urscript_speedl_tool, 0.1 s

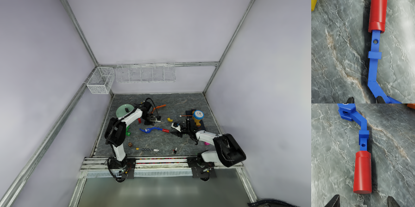R 138 829 351, -82 51 25, 27 -3 96, 47. L -31 804 406, 46 89 -5, -16 2 -99, 21. Camera 889, -1 78 62, 100 1 0

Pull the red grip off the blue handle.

speedl(in_tool([0.005, 0.003, 0.002, -0.01, -0.04, 0.01]), a=5) # right
rq_move(123) # right
speedl(in_tool([-0.004, 0.010, 0.022, -0.07, 0.02, 0.07]), a=5) # left
rq_move(201) # left
